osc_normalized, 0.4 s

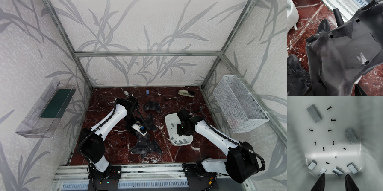R 227 -219 80, 14 0 -99, -7 -100 -1, 27. L 197 87 175, -36 -40 -84, -73 68 -2, 53. Camera -82 64 912, 62 -2 -79, -2 -100 0

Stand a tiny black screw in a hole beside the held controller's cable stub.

[0.027, 0.005, -0.112, 0.024, -0.060, 0.002, 0.43, -0.001, 0.000, -0.001, -0.001, 0.000, -0.003, 0.74]
